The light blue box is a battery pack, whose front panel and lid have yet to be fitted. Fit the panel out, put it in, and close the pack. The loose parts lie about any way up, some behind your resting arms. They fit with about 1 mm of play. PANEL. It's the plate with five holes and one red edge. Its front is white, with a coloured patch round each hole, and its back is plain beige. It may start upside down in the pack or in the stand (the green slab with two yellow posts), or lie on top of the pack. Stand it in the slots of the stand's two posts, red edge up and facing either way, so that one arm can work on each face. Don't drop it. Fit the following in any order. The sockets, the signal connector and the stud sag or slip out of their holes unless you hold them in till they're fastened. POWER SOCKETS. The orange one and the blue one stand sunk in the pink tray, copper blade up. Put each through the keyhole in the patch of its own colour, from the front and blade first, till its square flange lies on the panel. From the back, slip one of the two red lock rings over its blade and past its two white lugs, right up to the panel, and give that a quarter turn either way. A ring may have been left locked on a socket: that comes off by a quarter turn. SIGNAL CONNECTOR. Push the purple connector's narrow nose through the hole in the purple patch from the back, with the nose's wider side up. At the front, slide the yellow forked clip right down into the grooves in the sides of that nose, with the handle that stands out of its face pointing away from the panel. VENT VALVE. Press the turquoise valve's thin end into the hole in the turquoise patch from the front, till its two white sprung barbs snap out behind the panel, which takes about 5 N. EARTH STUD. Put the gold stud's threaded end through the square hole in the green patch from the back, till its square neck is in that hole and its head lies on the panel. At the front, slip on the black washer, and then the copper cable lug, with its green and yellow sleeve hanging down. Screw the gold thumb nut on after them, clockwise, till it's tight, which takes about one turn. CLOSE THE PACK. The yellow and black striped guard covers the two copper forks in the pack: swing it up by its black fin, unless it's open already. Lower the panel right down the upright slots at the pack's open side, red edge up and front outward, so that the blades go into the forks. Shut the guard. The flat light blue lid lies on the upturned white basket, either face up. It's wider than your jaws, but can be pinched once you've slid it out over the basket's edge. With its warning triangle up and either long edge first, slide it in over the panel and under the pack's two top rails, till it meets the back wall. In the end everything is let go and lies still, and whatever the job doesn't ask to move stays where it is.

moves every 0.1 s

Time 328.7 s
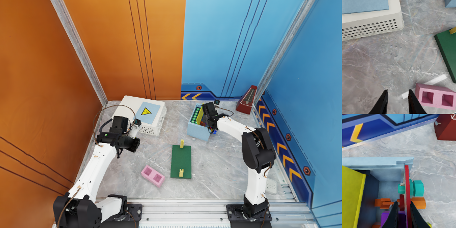C550 R569700409527568568593499464018 L458683354520588544591500458031

R503499500
R503499500
R502489497
R501479495
R500470493
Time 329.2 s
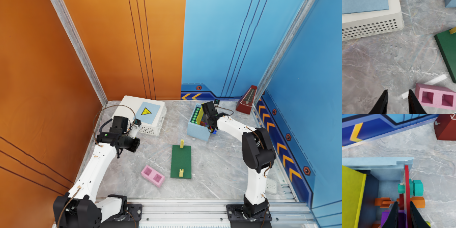C550 R569699409527569567593499464018 L458683354520588544591500458031

R499462491
R487458487
R475453485
R464450484503501502482
